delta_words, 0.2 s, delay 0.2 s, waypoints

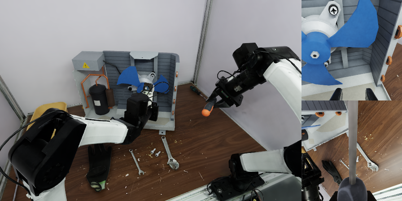R 232 380 500, -48 83 29, 69 56 -46, 24. L 0 446 584, 29 22 93, 95 4 -30, 29. Camera 657, 0 59 80, 100 0 0

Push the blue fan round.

R right 0 tipaway 0 close 24 L left 15 up 74 away 72 tipaway 9 ccw 9 tipright 3 open 1
